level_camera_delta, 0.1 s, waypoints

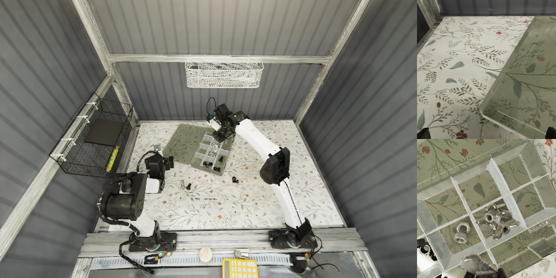R 55 718 601, -25 90 35, 71 -7 70, 18. L -265 797 523, -20 42 89, 98 9 18, 94. Camera 877, 0 77 64, 100 0 0

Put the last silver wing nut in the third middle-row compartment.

R495497529505513512482 L500500500500500500500
